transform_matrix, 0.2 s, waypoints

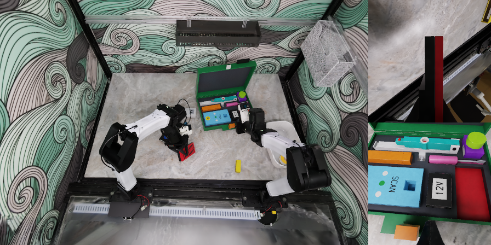R 372 -213 75, 70 22 -68, 28 -96 -2, 0. L 172 65 106, -43 -42 -80, -25 -79 55, 18. Camera -159 45 956, 50 3 -86, 3 -100 -1
right matrix: 0.656 0.284 0.699 0.372 0.181 -0.959 0.220 -0.213 0.733 -0.018 -0.680 0.075; gripper: 0.000
left matrix: 0.867 -0.248 -0.433 0.172 -0.438 -0.795 -0.421 0.065 -0.240 0.554 -0.797 0.106; gripper: 0.018

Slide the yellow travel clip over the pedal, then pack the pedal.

right matrix: 0.647 0.290 0.705 0.361 0.189 -0.957 0.220 -0.213 0.739 -0.009 -0.674 0.082
left matrix: 0.867 -0.248 -0.432 0.172 -0.438 -0.794 -0.422 0.065 -0.238 0.555 -0.797 0.106; gripper: 0.000
